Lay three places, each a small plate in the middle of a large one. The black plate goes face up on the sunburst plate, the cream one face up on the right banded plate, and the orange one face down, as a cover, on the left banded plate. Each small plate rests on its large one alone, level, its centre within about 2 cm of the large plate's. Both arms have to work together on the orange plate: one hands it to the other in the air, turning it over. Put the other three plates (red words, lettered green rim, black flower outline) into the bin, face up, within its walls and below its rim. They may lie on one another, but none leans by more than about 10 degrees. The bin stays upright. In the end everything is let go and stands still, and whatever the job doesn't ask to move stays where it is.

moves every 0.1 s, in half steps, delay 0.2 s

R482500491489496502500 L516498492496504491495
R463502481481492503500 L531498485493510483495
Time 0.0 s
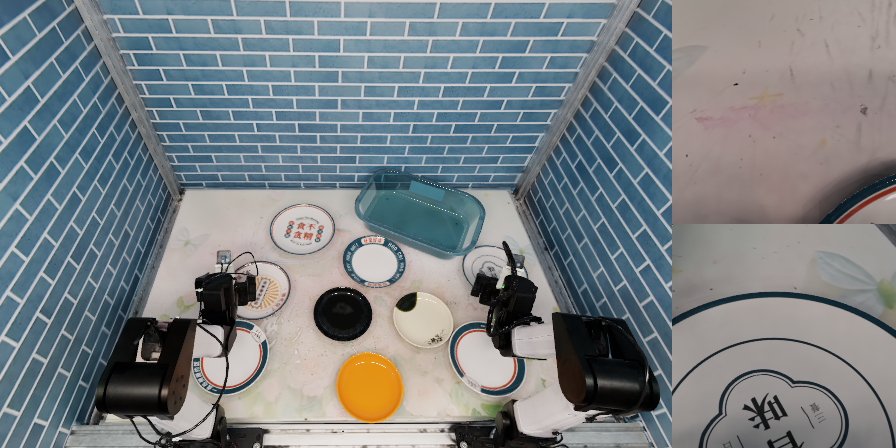C550 R613703379535545582594488467093 L429702379475543587597518519092

R440498470470486505491 L548494475490516471491
R430496463463486505491 L564492470487520463493
R425504456455486504489 L577500464481522457491
R427514448448488501493 L579510460476524453494
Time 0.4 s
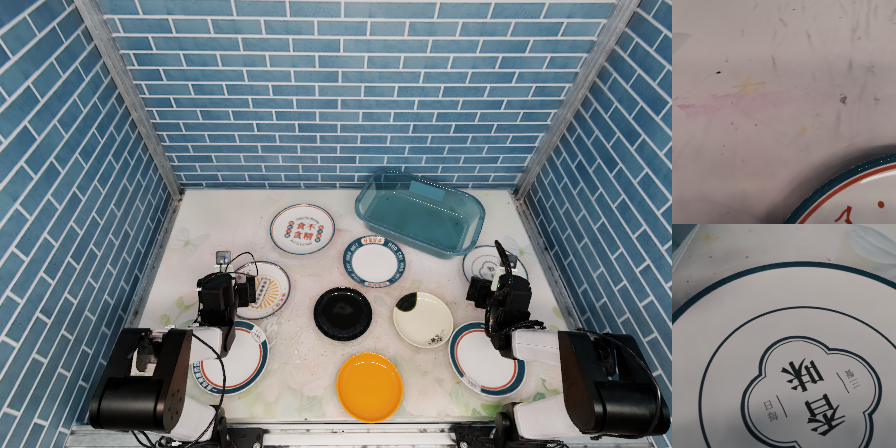C550 R604702376527553580596487476085 L433700377483547587599509514083

R457524454456496498500 L559512470478518464500
R461524449455498494494 L558508471478516464493
R455518446455496489494 L563500472479516461493
R461506459466496489500 L556490482486514468500
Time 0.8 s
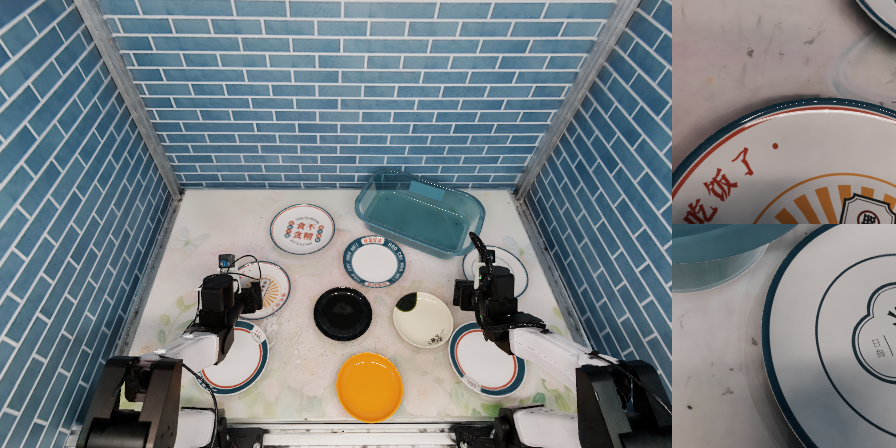C550 R593703371520569570598484488076 L441703372500558581600492506074

R456498459467496486493 L558484483485514467494
R458504451463496481493 L563486480481514464494
R468502459470498484500 L554484483485512469500
R463504455470496479494 L557482481483512468493
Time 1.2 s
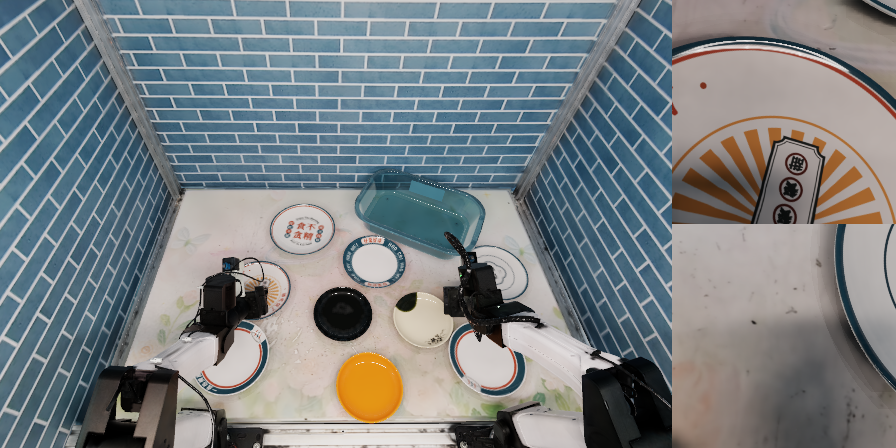C550 R582703366518579559598478498067 L448704368514565575597477501066

R461508449465496473494 L561484476480512466493
R470504458472498476500 L553484482483510471500
R465500458474496472493 L558482478481510467494
R468500452473496467493 L561482476477510465494
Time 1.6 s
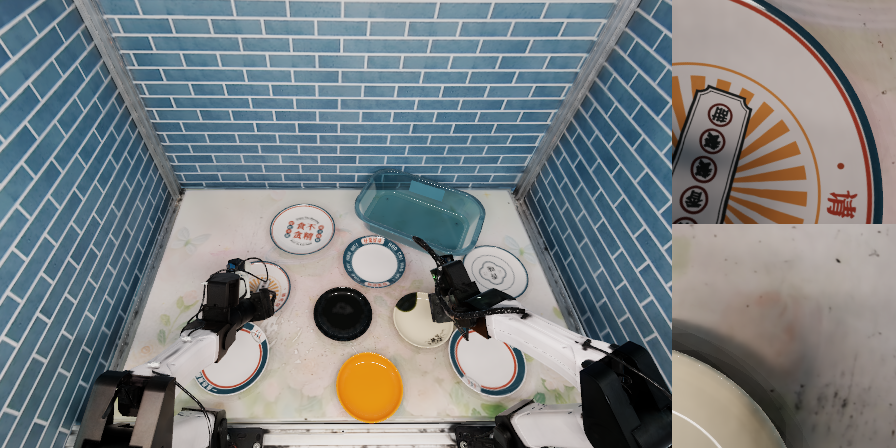C550 R570704361520585549595472511061 L455705365527569567593464500060

R476500461479496468500 L553482482481510472500
R470498458480494466494 L558480478477510469494
R472496451481492460494 L562484473473510467494
R481494464484496465500 L552488477477508472500
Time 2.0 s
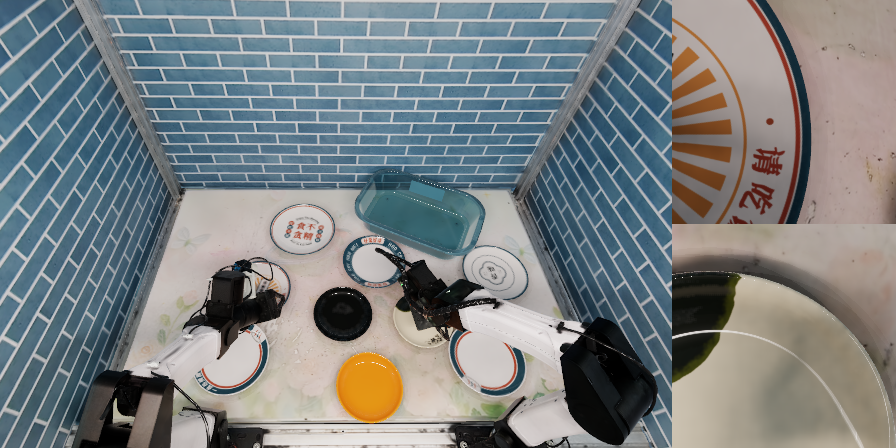C550 R562704356526587541591463520053 L462705362537571559588453502052

R475494459486492461493 L554492473471508471493
R476492456487490456493 L559494470466508467493
R487492466491492461500 L552490477472508473500
R480492463491488458494 L554490473470508472494
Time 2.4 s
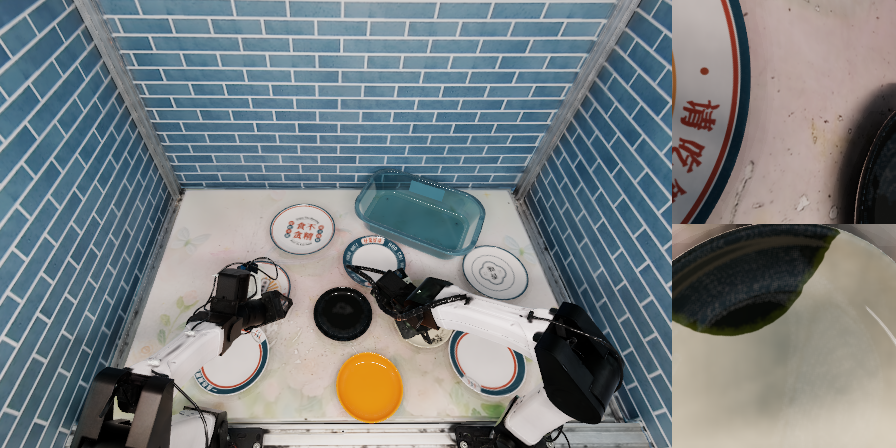C550 R552705351535586537583453530044 L469705359548573549581442506043

R483488461492488452494 L558488471466508470494
R491486472494492458500 L550490474472508476500
R488486467497488459494 L550490474470506477494
R500482471498490458494 L547490473470506477494
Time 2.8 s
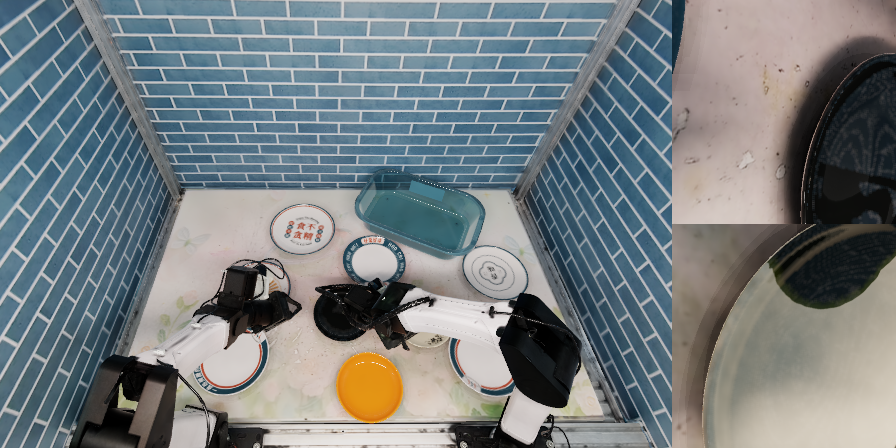C550 R541706345543582537572444540037 L476706355558573536574434513036

R495482474500488457500 L548488475470506477500
R503484479499490462500 L537488480477506479500
R523494487499494469500 L527498487484504487500
R535500498501498476500 L522508493491504489500
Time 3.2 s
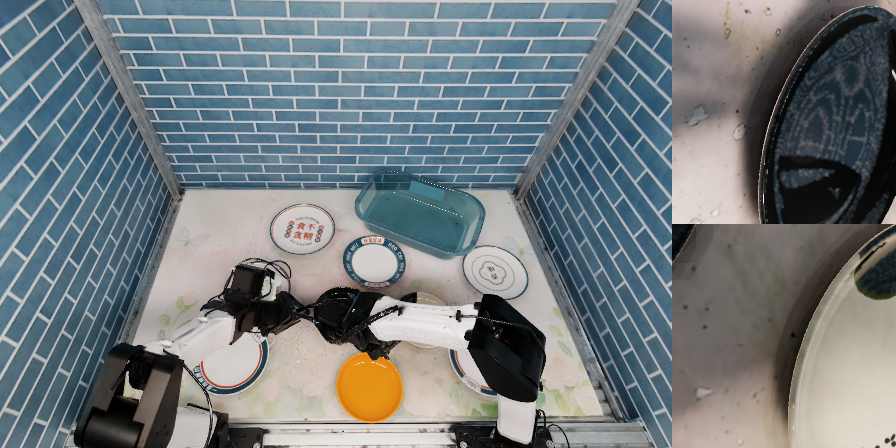C550 R535706342549578539564437544033 L481706353564571528569430520032

R535506503502500477500 L519512497493504493500
R537512505502500477500 L518512498497504492500
R538516503501500480500 L517512496498504494500
R537518505501500480500 L516514494498504494500
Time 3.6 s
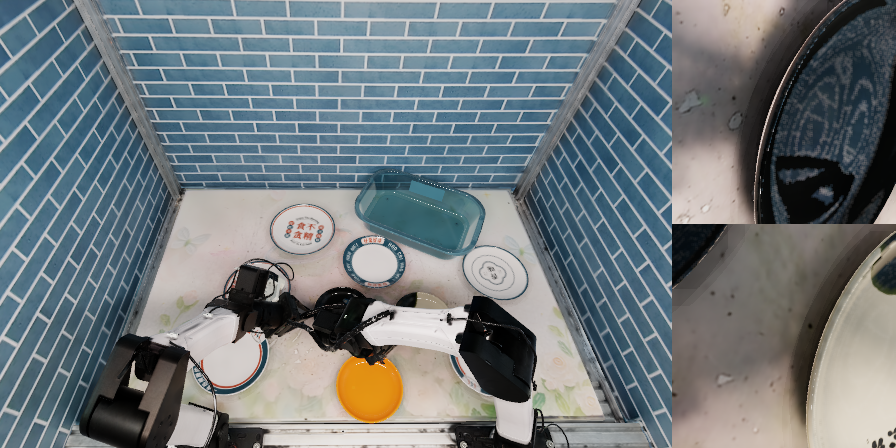C550 R536706342550577540562436545033 L482709353565571526568430522032

R534516504502500482500 L514518493497504495500
R529514504502498482500 L513516494497504495500
R531508503501498483500 L512510492497504495500
R531504503499498481500 L510504493498504494500
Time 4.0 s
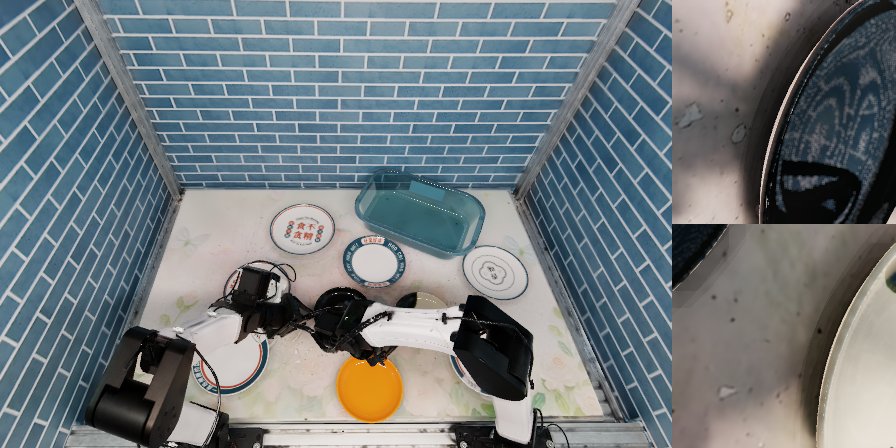C550 R537709342551576539562436544033 L483711353566571526567430522032

R531500503499498481500 L509502492497504495500
R530498502499498481500 L509502489497504495500
R531498499499498481500 L509504489495504496500
R531498499499498481500 L508502490496504498500
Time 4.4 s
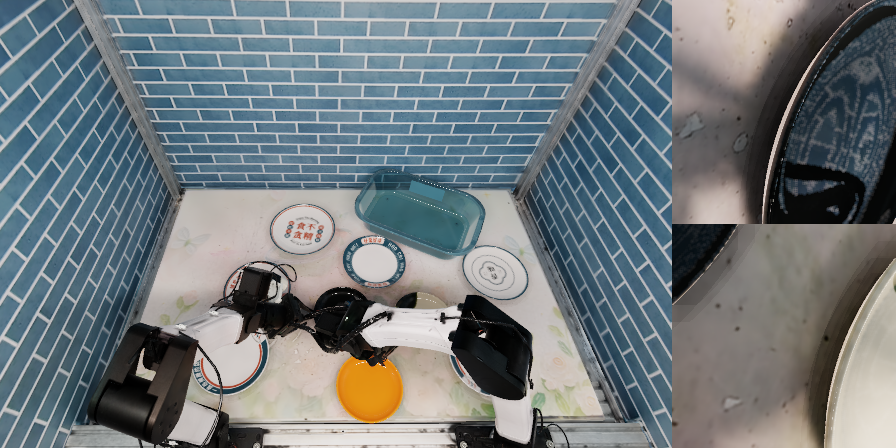C550 R537710342551577540563436544033 L483711353566570526567429522032

R531498499499498481500 L504502492
R525498498499498484500 L502500496
R516496499498498489500
R508496497
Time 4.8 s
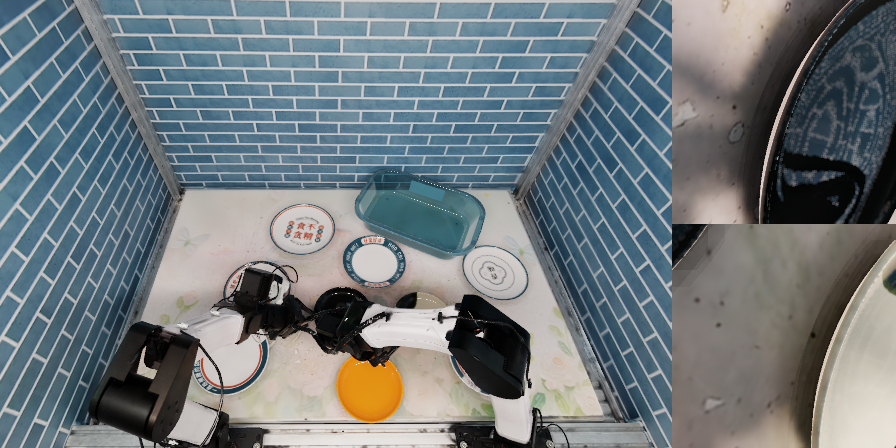C550 R539710343555573540559432544033 L484711352567570524566428522032

R503496498
hold
hold
hold
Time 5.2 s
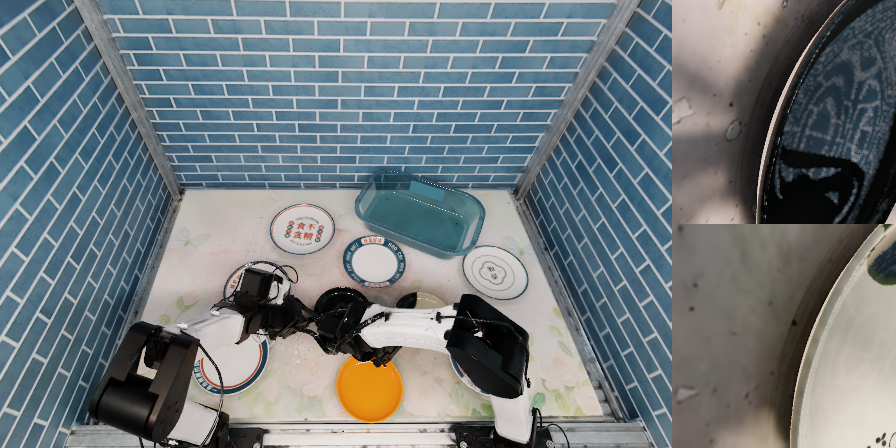C550 R540710342557572540556431545033 L484711352568570524566428521032

hold
R504510509500500500500 L503512505
R511518517501500497500 L508524512
R508518516 L506520513
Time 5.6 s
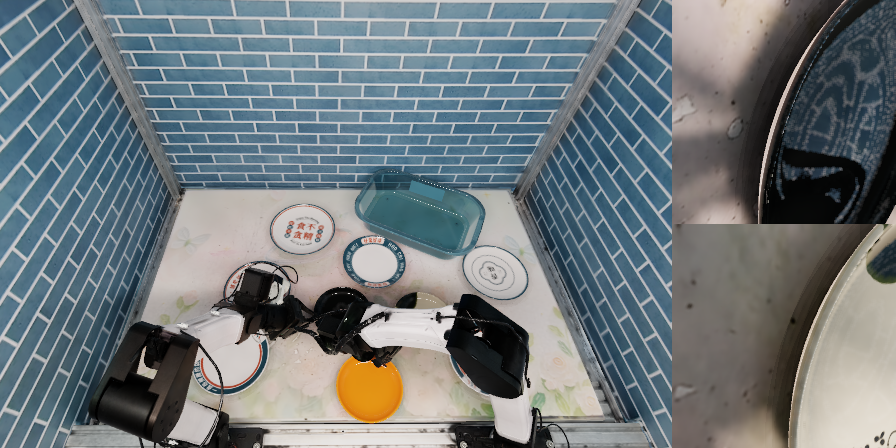C550 R541710342557572540556430545033 L484712352567570523567429522032

R509522518 L512512518
R506520516 L517502522508498497500
R506518516 L517502522506498498500
R501516516503500505493 L514502522506496498492
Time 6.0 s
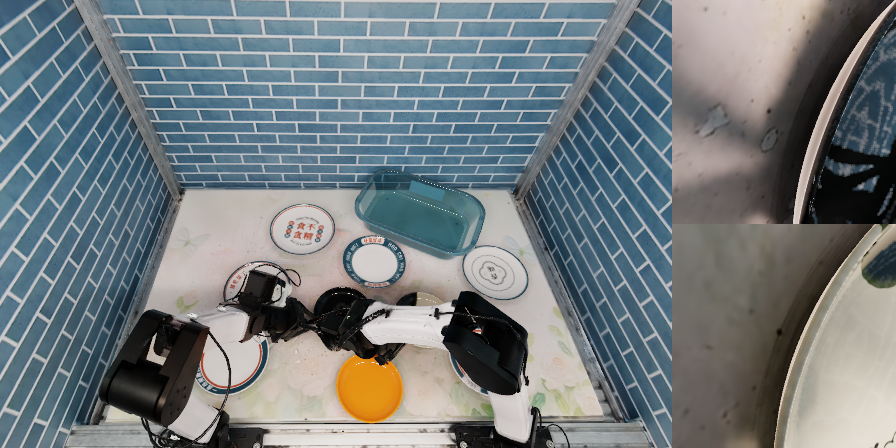C550 R544713344560570539554429546033 L487717352568571520567430523032

R498514516504500507493 L514496524509496499492
R500514514504500507500 L516496528510496501500
R503514515503500505500 L516498528508496502500
R501512516503498505500 L514500529508494502500
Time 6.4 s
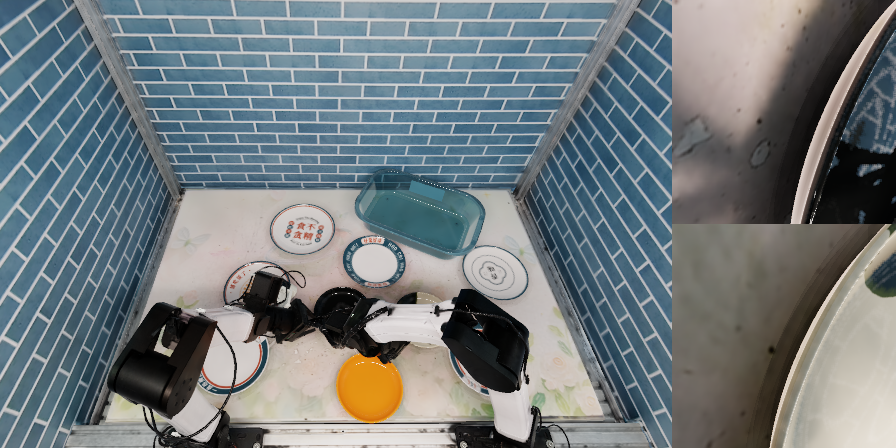C550 R546714345560570539554429546027 L489718352568571519567429523025

R496508515504498507500 L510496529508494502500
R492504510504498507500 L503496527508494502500
R489502509504500507500 L498496523507494503500
R488500508504500507500 L497496521507494503500
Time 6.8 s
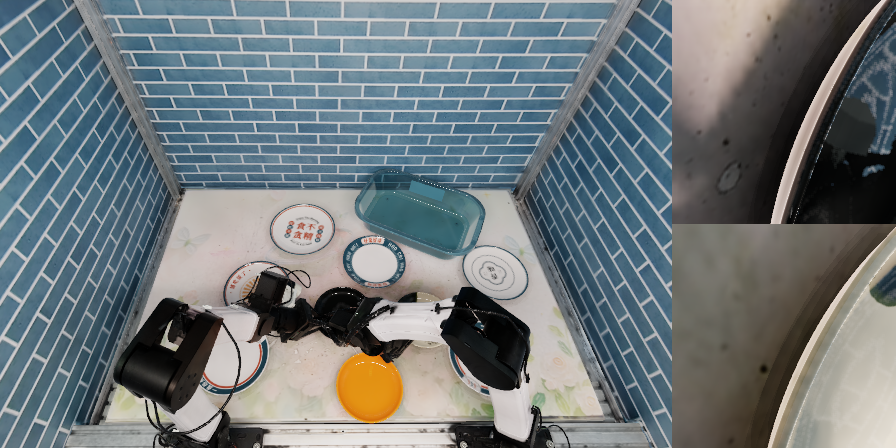C550 R547716347560570538554429546027 L491718353569570520566429522025

R490500507504500507500 L497496521506494501500
R490500507504500507500 L497496521507494503500
R492498506503500505500 L498496518506494501500
R493498504 L498496516504496502500
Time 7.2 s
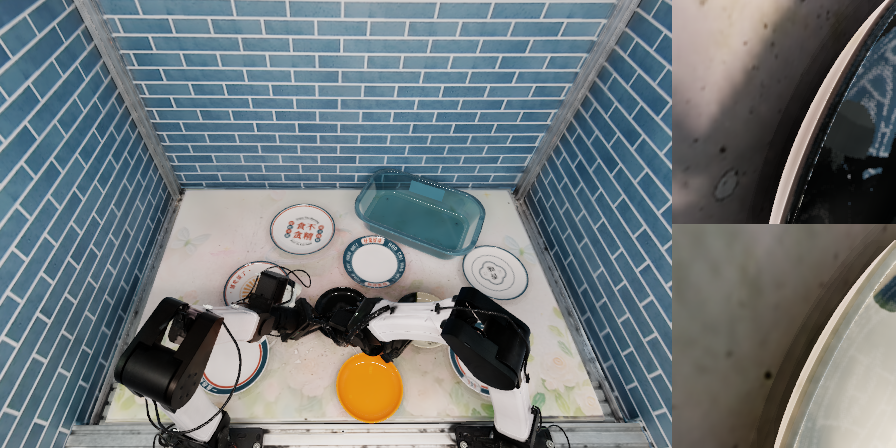C550 R547716347559571539554430546027 L491718353568570521566429522025

R495498503 L499496510
R495498503 L502496506
R497498502
R497498502
